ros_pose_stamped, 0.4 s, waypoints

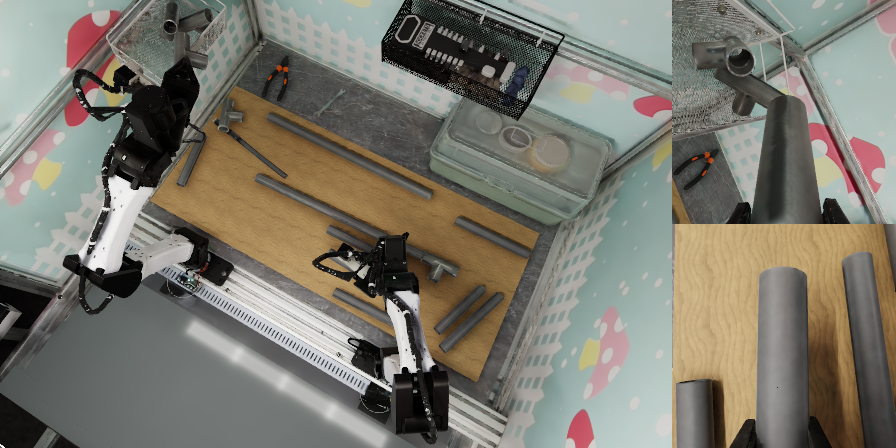R 176 -108 82, 6 57 -82, 100 -6 3, 27. L 292 387 444, 87 46 -16, 37 -40 84, 33. Camera -76 -184 1206, 28 16 -95, 49 -87 0
right_pose: {position: {x: 0.1765, y: -0.1083, z: 0.0821}, orientation: {x: -0.690, y: -0.659, z: -0.228, w: 0.193}}
right_gripper: {position: 0.0269}
left_pose: {position: {x: 0.2924, y: 0.3865, z: 0.4438}, orientation: {x: 0.555, y: 0.522, z: 0.625, w: 0.171}}
left_gripper: {position: 0.0326}

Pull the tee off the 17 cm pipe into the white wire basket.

right_pose: {position: {x: 0.1654, y: -0.1057, z: 0.0680}, orientation: {x: -0.674, y: -0.675, z: -0.211, w: 0.213}}
right_gripper: {position: 0.0000}
left_pose: {position: {x: 0.2904, y: 0.3968, z: 0.4548}, orientation: {x: 0.533, y: 0.548, z: 0.620, w: 0.176}}
left_gripper: {position: 0.0000}
